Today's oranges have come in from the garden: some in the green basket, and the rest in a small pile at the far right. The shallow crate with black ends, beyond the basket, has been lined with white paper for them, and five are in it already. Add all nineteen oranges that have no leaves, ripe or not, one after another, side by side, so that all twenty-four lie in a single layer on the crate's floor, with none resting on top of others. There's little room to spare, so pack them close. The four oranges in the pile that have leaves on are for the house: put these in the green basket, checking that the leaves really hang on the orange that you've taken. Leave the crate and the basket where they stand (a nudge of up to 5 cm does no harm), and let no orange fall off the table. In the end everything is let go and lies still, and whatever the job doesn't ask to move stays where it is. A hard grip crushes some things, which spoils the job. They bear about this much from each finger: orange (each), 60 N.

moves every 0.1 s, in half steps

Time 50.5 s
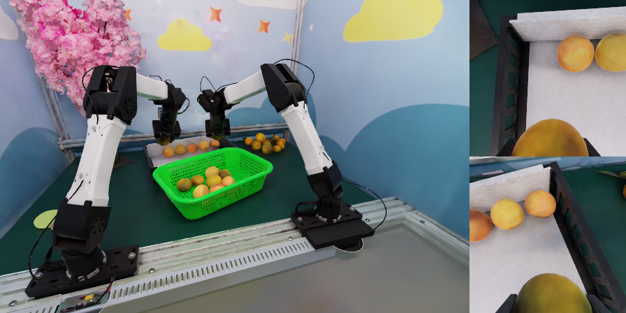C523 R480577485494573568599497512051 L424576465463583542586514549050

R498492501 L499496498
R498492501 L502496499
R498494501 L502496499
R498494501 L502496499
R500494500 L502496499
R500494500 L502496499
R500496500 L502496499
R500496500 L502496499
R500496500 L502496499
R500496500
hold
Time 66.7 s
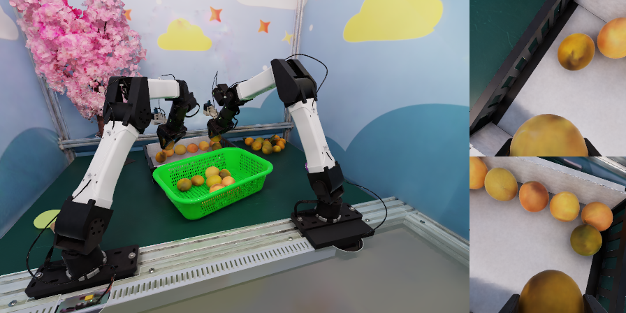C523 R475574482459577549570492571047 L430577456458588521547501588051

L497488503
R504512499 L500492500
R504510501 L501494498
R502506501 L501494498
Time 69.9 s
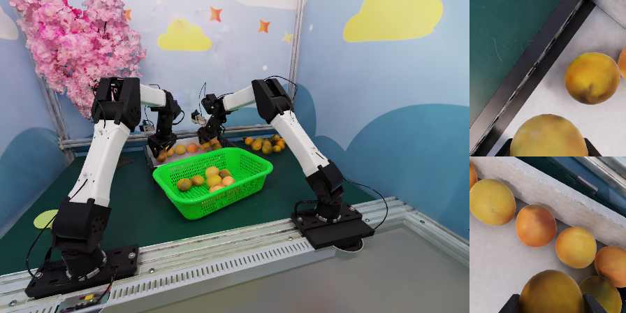C523 R462588495459577549558481579047 L420590460469593520544495590051

R479556508510484491500 L517582508498508492500
R482550509510488497500 L512576507498506494500
R483536507509492502500 L510564505496506495500
R485532504509494504500 L509560504494506495500
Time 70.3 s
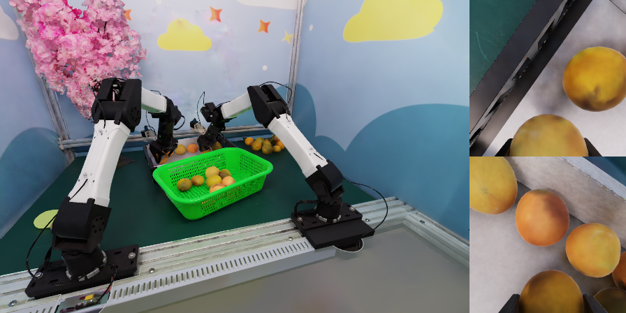C523 R461596496459577548554478581047 L421595461471593523545492589051

R488530503507496502500 L500550515493506496500
R490528501504496501500 L493546525491504496500
R501516510 L486542537491504496500
R509510518 L480534539491504496500
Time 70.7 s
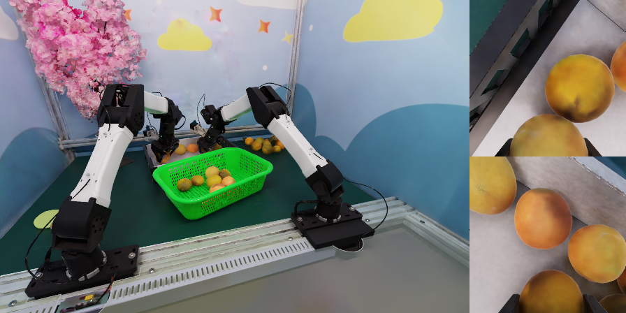C523 R460598497458577549554477581047 L420596467471593524545491589051

R518508526 L480536525491504496500
R522508531 L483548507486504496500
R528506540 L496560480482504497517
R534506544 L504562472484504496517
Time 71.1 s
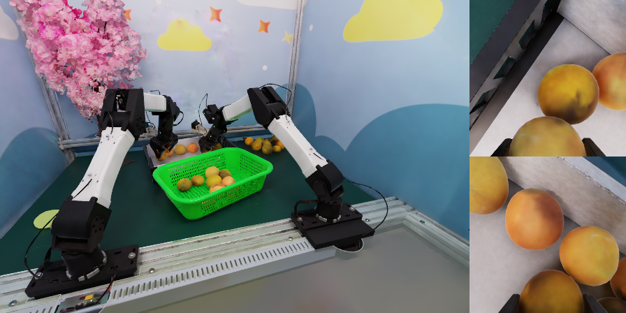C523 R462598500456576548552478582047 L419595470472592525545490588061

R529506535 L504560472485504498511
R521510523 L506544477489504497500
R509512504 L500520479489502497500
R500514492 L499504475489500497500
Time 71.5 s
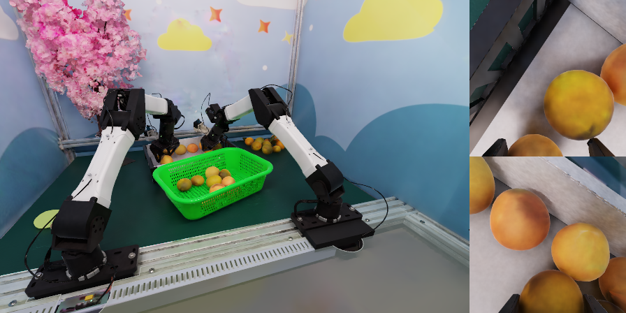C523 R463597502455576548552478583047 L420597469472593524547491588067

R500514494501502498514 L502474472489500497500
R503514495501502498509 L506444471491500498500
R508514500501502496505 L508444477493500498500
R506508498 L521434473498504499500
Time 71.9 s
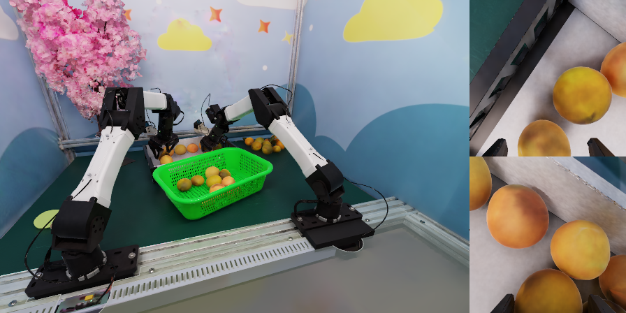C523 R463598502456576549552477582057 L420591467472594522546493588067

R503506497 L531432464498506499500
R503506497 L532446466496506499500
R506494492 L545456462496508499500
R508480485 L554468455494510502500
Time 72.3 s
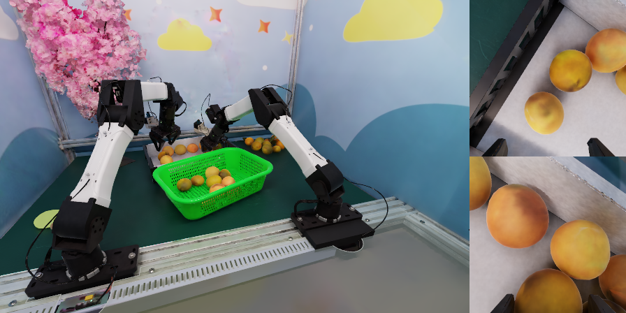C523 R463598502456576549552477582057 L425581463473593524550492586067

R515454473 L563472451494510502500
R520426463 L570472446495512504500
R520426467 L551482460497508503500
R533418478500500500500 L548490459495508504500
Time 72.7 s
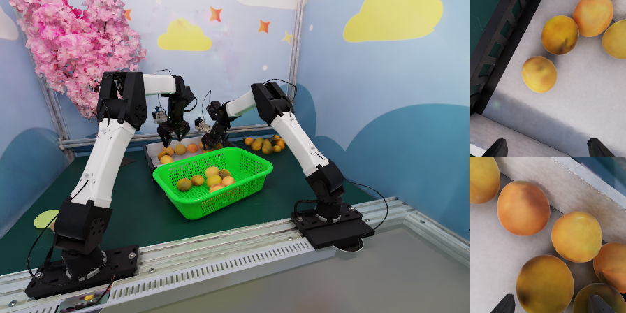C523 R466593499458576549552477582057 L436575457474593527556492583067

R551424481498500499500 L550492456495508504500
R575440487494500493500 L560492447495510506500
R589446497491500492500 L569486445497512505500
R598452507491500492500 L576486445497514505500
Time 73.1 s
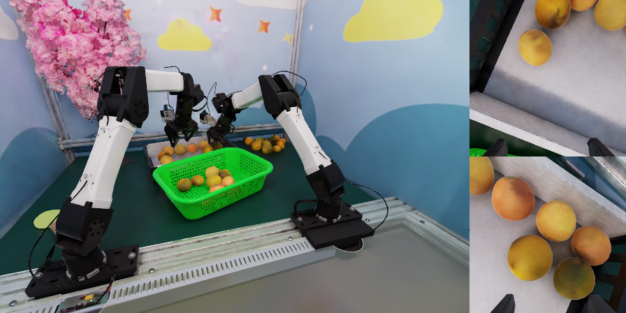C523 R475585499461578548554477581057 L446572451474592529561493579067

R599460505489498491500 L572488448497514505500
R593464498489496491507 L568496447495512506500
R588464495487494491507 L565502446496512507500
R586462496487494491505 L567508445496510507500
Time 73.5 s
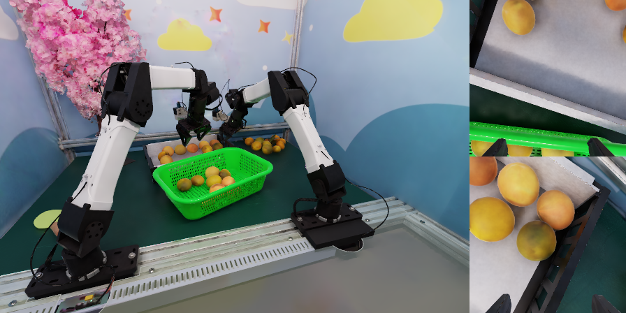C523 R490584502467583545555478581063 L459570445475591532568493573067

R587458498487494491500 L567510445496510507500
R587450504491494492500 L565516446496510507500
R585450505491492492500 L564524446496510507500
R584458503490492493500 L558532448496508507500
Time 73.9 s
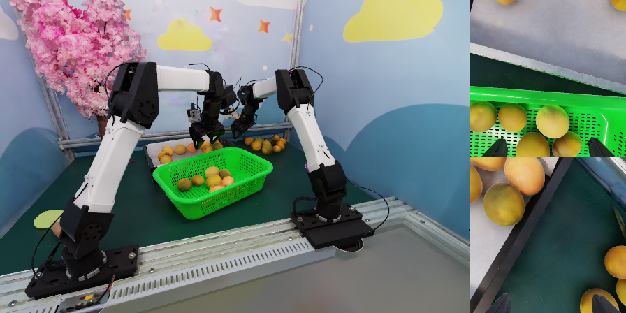C523 R505581506472587541554479581064 L472571437475591534574494567067

R584464501490492493500 L555536453498506507500
R585480498487494491500 L545538462498504507500
R582496495485494492500 L535542471498502507500
R555504490486492494500 L520538482
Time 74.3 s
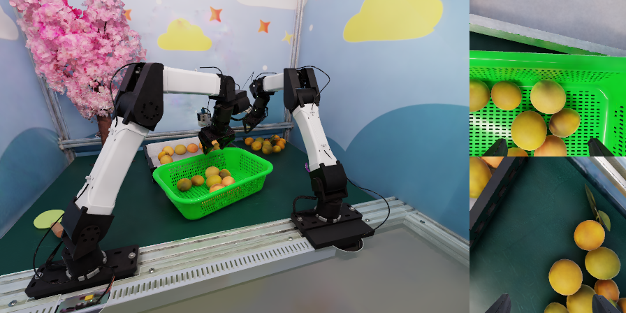C523 R519576509476588540555478581064 L481573431475590536576495564067

R547518490486492496500 L511542486495500506500
R538526489484492496500 L505544488495500506500
R537526491486492496500 L505544488493500506500
R533520492489494497500 L509540489495500506500
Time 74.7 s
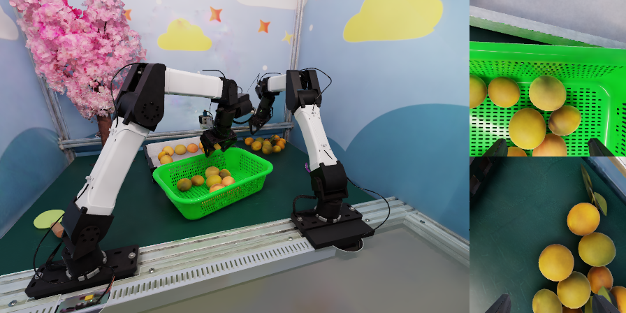C523 R525578510478590536553480582064 L482575430475590536576495564067

R531516493489494499500 L508534491495500506500
R522512491492494500500 L504536493495500506500
R519514493492494500500 L502536491493500506500
R516514489492494500500 L500538492493500506500
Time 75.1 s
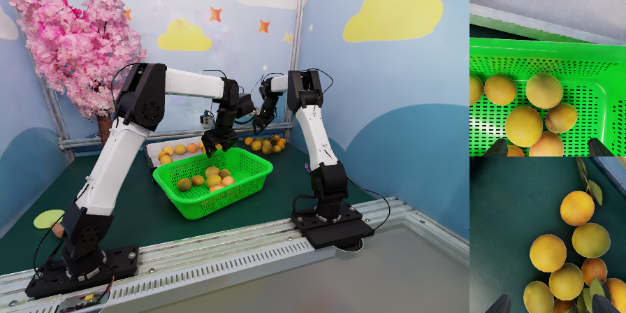C523 R530579511479591536553480583064 L483575430475589538576494564067

R514518490490496501500 L500538492492500507500
R516518489490496503500 L499538490492502509500
R514518490490496503500 L499538490492502509500
R507512490492496502500 L500538492492502507500
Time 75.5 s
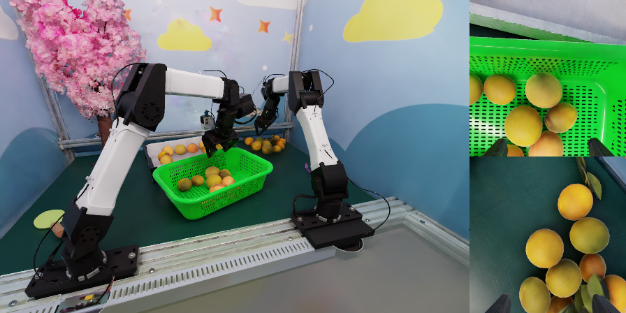C523 R532580511480591535553480583064 L483575430475589538576494564067

R503512489492496502500 L500538492492502507500
R498512486492496502500 L498536492492500507500
R498512486492496502500 L498530494493500506500
R498512486492496502500 L501518496
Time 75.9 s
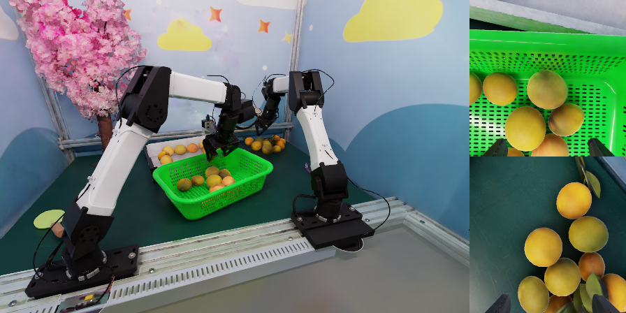C523 R532580511480591535553480583064 L483579430473590535577498564067

R498512486492496502500 L501506498
R499512488492496502500
R499510490494496502500
R500508494
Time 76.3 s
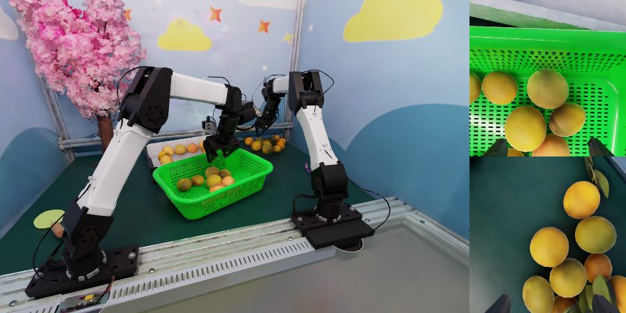C523 R532581510478592532551483584064 L483580429473590535577498564067

R501504498
hold
hold
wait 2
R494528508501502496500 L494522514496500501506
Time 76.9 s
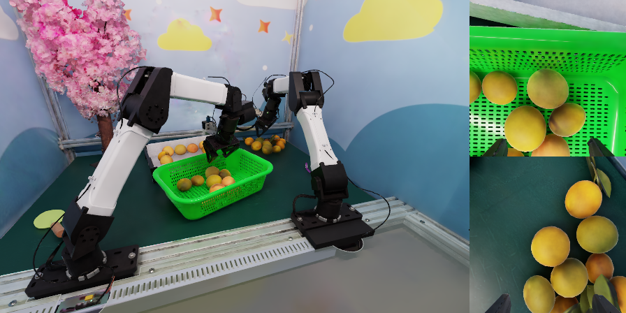C523 R532581509478592532551483584064 L483580429473590535577498564068

R486554517502502491500 L489548528495498504506
R482568524502504487500 L487566533491498505500
R486570529504504486500 L483574536491500505500
R480566533507504490500 L482566539
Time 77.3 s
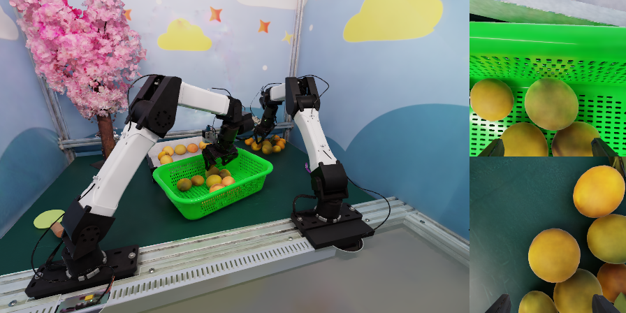C523 R531593511482594529550483585064 L481590432469590530575504566072

R480558539508504493500 L484560538
R484548540509504495500 L486556531
R486542537508504498500 L488556524
R491532526505506496500 L493544521
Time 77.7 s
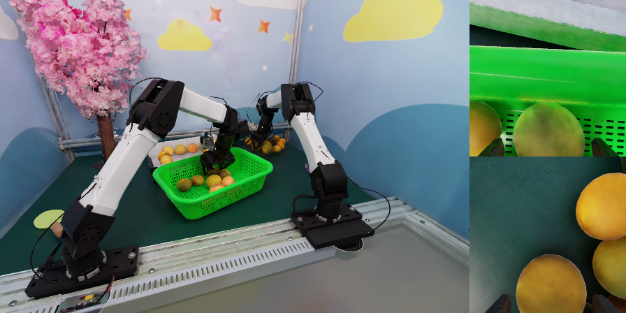C523 R529600516482593532550480584064 L478597436469590531575503566072

R495526518503506497500 L496534516
R498518509501506496500 L497524511
R500516506499504496500 L498520507
R501514504499504496495 L497516505496502499495
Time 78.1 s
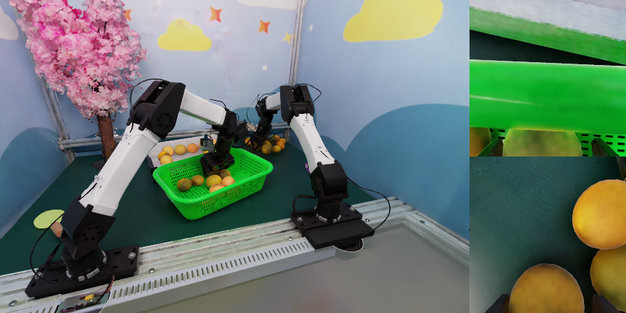C523 R528601517482593533550479584063 L478599438470590532576502565072

R501514502499506496495 L496514501496502499495
R502512501499504496490 L496512501496502499490
R502510501499504496490 L496512499494502500490
R504510501499504496490 L496510499494502500490
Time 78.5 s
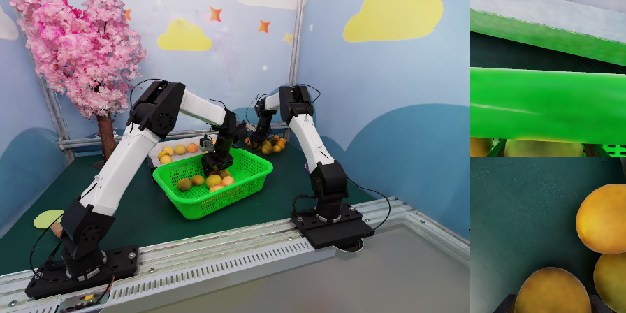C523 R527602517482593533550479584054 L478600438470590531575503566060

R502508499499504496490 L500510500496502499490
R503490495499504498490 L504492499496502499490
R506474492501504498490 L507474496498502499490
R503442482499502498495 L511440495499502498490
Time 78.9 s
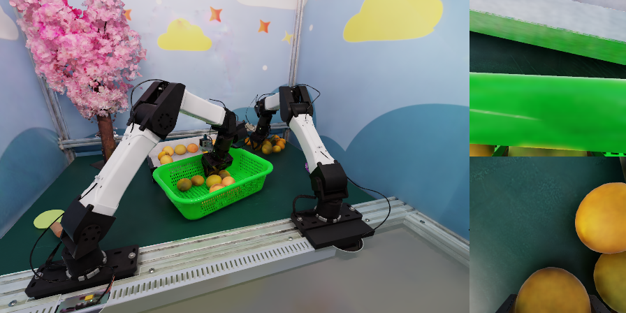C523 R527602517483593533551480584051 L477600437469590530576504565055

R502410472499500498495 L516408491501502498495
R494384458501506498495 L515372485503508495495
R485358448506512498505 L510350476505512494495
R483366463511512501500 L503378474503512497505
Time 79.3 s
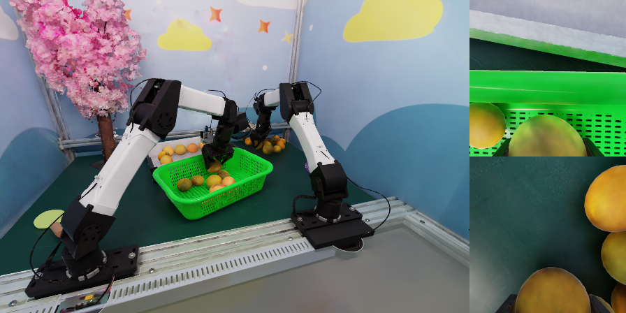C523 R528596512488595529554481582051 L478590437471591528578505563054

R470374467514512504500 L492368473508514493500
R461394467514514506500 L481364478512516492500
R464414463510514505500 L475370480512514492500
R452412456512516507500 L457382488512518492500
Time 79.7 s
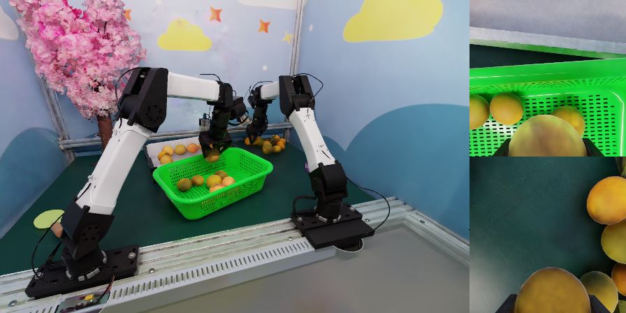C523 R523589506492595531559480578051 L477577434476592532583503556054

R442404457517520508500 L438400495510518493500
R434396452519526509500 L419420507510520493500
R426394455524528510500 L419424521514522490500
R426398455524530510500 L427434536519526488500
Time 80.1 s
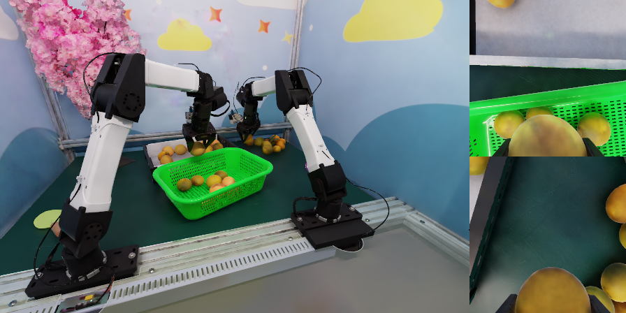C523 R512584498495594534567478571051 L463572434479593531587504549054

R432406453522532510500 L436440546521530488500
R435414454522534510500 L445450554523532487500
R438418451520534511500 L449452561525532486500
R439424449520534511500 L453456568526532488500
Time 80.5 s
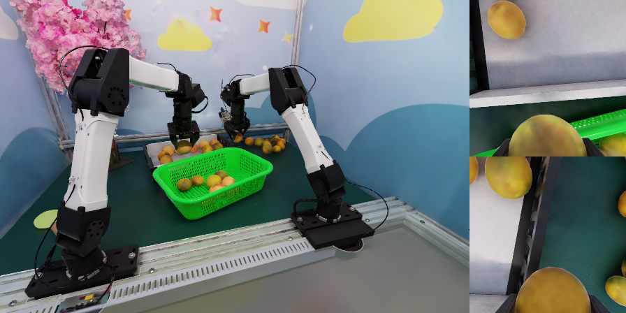C523 R500581490501592538576474560051 L450573441486593534592500538054

R439426449520532513500 L457454573528530488500
R443428454520530513500 L462454578530530489500
R447434459521528515500 L465462581528530490500
R456438469520524513500 L470472584527528492500
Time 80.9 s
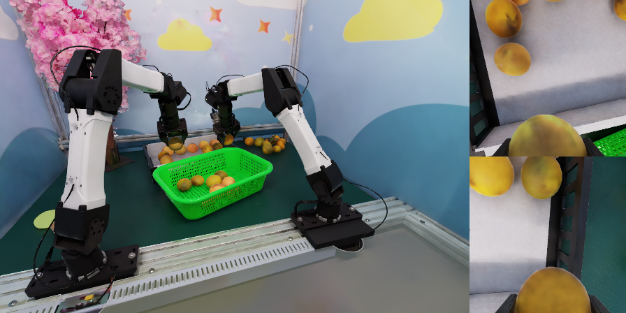C523 R490581481505591541582473550051 L440573450494591540596494527054

R462444478520520513500 L476480582525526493500
R476446488518514511500 L490480572521520494500
R482450497515510510500 L497468570523518493500
R487454500513508509500 L501454568527514494500
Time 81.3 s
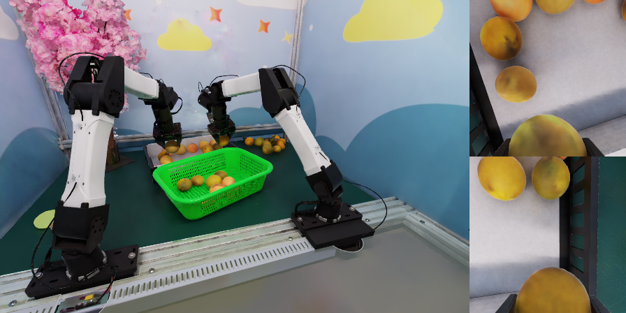C523 R486580478506589544586472543051 L435579457499591541598493518054

R487456500513506509500 L502452566527512494500
R485458498512504507500 L499454561526508495500
R485460498510502507500 L500456556522506496500
R487460500510500507500 L503454547522504496500
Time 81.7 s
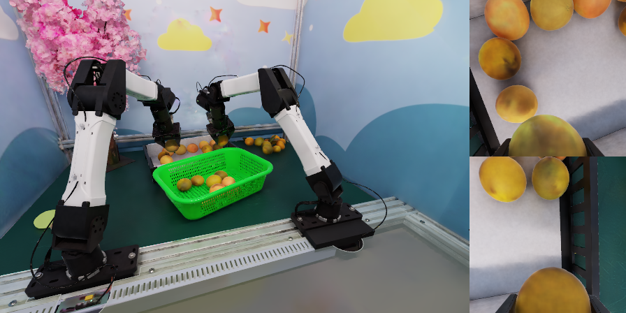C523 R485580477507589545587472540051 L434580462501590543599492514054

R490462503510500507500 L504452543521504494500
R490462503510500505500 L505452540521502494500
R490464501510500505500 L503454545521502494500
R488464501510498505500 L501456548522502496500
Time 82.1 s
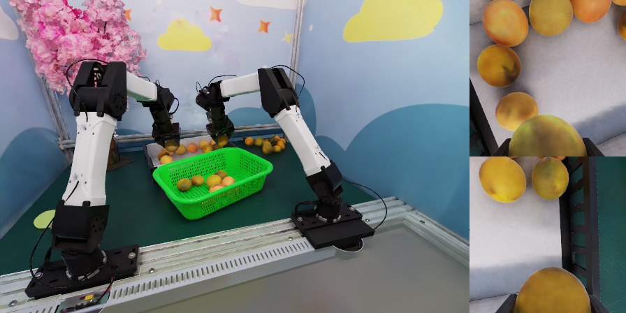C523 R485580477507589546588472540051 L433581464503590544599491512054

R488466501508498506500 L503454545520502496500
R490466503508498506500 L505450538520500496500
R490464503508498506500 L508446533520500496500
R490466503508498506500 L508446527520500496500
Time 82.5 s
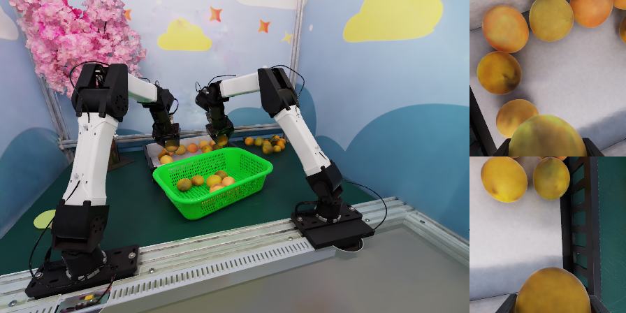C523 R485580477507589546588472540051 L432581466503590544599491511054

R490466503508498506500 L508448527520500496500
R490466503508498506500 L508448527520500496500
R493466504508500506500 L507448525518498497500
R495468506508500506500 L506454521515498496500
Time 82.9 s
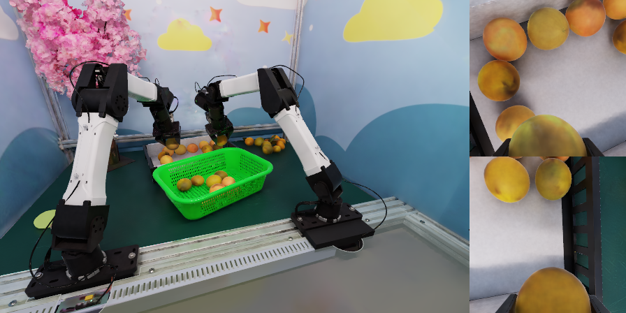C523 R484579477507588546587472540051 L433579468504588548599490510054

R495468506508500506500 L506462513512498497500
R497474505506500507500 L503474503508498498500
R499478502506500505500 L502480499
R498490501 L501484498
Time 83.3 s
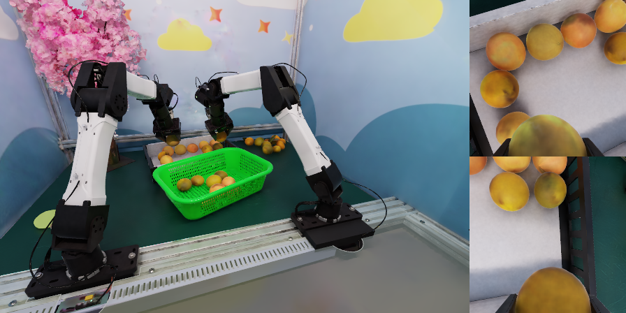C523 R484575477504587550588473539051 L433575470504586551599489510054

L499492496
R501510498 L499502496
R501512498 L499510496
R501512498 L501512496
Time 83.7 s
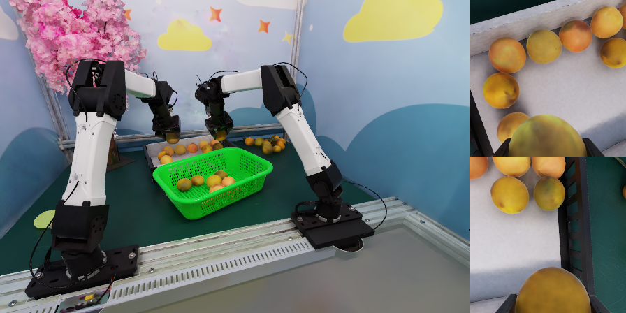C523 R483574478504586550588474539051 L433573470505585553599488511054

R503512497 L501512496
R503512497 L499512496
R503510497 L499512496
R501506498 L499510496
R500504500 L499508498
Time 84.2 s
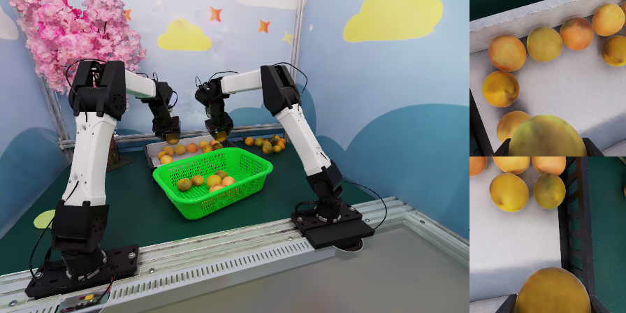C523 R484575477504587550588473539051 L433574469504585552599488511054

R500504500 L499506498
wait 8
L501516527
L504530551
L506548571
L507568573
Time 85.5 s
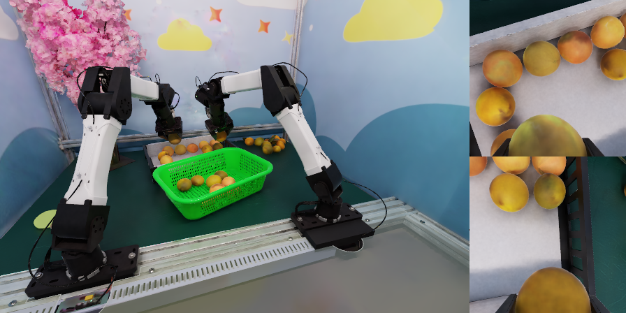C523 R484575477504587550588473539051 L434577477505584554599488511054

L505580555494502500500
L505580544
L502562529
L503544524
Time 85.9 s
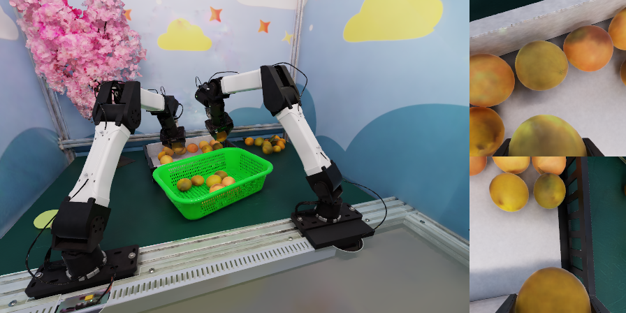C523 R484575477505587550588473539051 L434589482504586550599488511054

R499516525 L504542520
R498530551 L503550518
R499546569 L503564512
R505556576 L501578504
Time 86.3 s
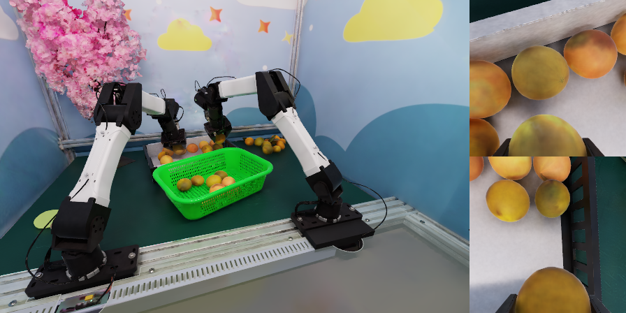C523 R483581483506587549588472539051 L434592483505585553599488511054

R505560569 L503568503
R498558559 L504554505
R490546538502496506500 L487534504
R487534527502496508500 L469524501
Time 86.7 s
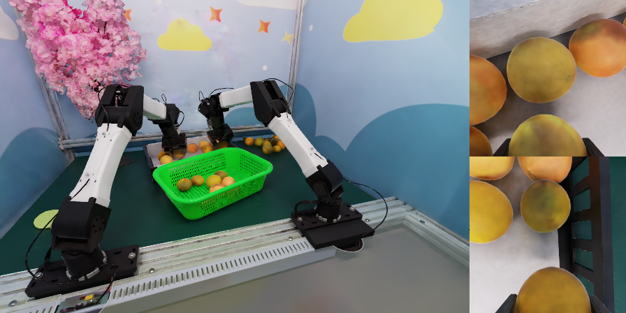C523 R484591490508588548587471539051 L434597484505585553599488511054

R489534520503498510500 L458522498
R492542517505500509500 L446518495
R497554511502500506500 L460512497
R502556508 L462514497
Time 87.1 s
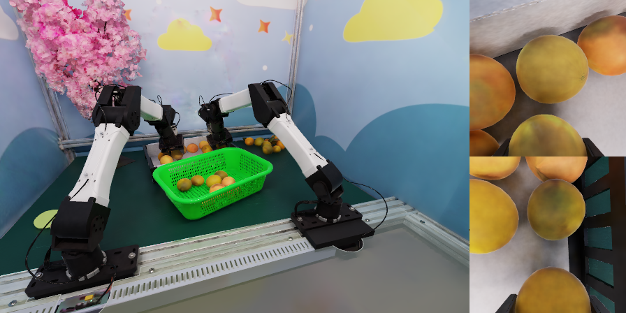C523 R483597491506587549587472540051 L432598484509585552598485508054

R501540510 L474514497498498507500
R501530510 L487516500498496507500
R495516520 L485516498496494507514
R490510530 L483516499496494507509
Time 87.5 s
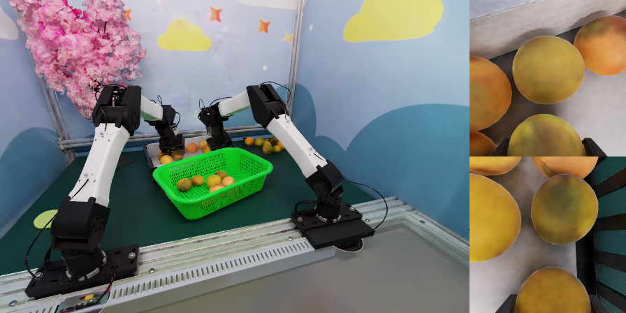C523 R482600492505587549587472540051 L433598484509585552599484507061

R486506539 L482514497496494507505
R486504544 L476514497496494507500
R499508525 L475500493496494507500
R506510515 L473486487496494507500
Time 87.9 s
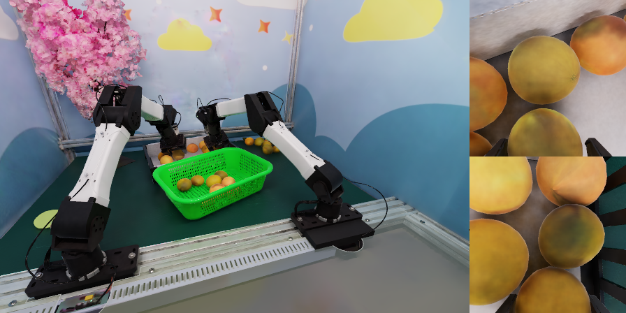C523 R478600497504586551588473540051 L433598484509585553599485507064

R514510504496500499517 L471458479496494507500
R515508500496502501517 L468432470495494506500
R516508499496502501511 L471432471497494505500
R514506498 L484426459494496502500
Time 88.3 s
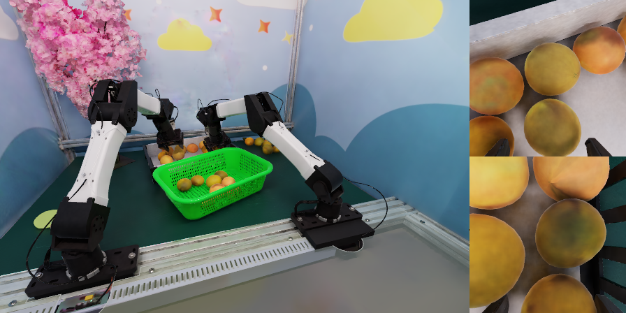C523 R479601497505587549587472540067 L431589482507584554599486509063

R510498499 L496434443490498501500
R507492502 L501462446486498502500
R505478496 L510472435484498501500
R504464491 L518476424483498499500
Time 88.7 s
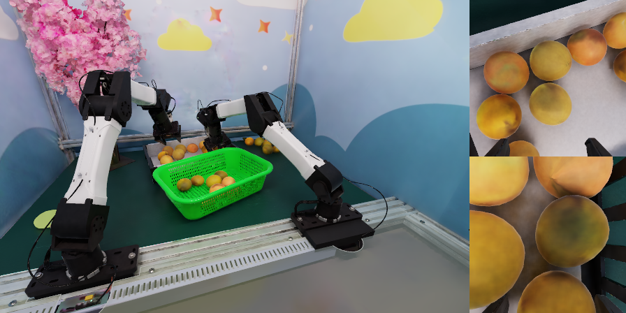C523 R479602497506587549587472540067 L430581476507585552599486510063

R501438481 L528478409479498498508
R498410471 L534470409480498495508
R498408478 L527474434486498496505
R505390476505512511500 L524482433486496496500
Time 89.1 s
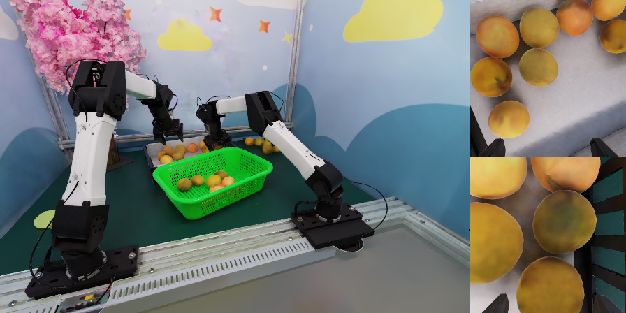C523 R480596494507588548587472540067 L435577466508588547598485511071

R521384471506524513500 L524490426482496497500
R528402473505524511500 L524494433482498497500
R550420479505532511500 L531486427482498497500
R570438484506538513500 L533484420482498495500
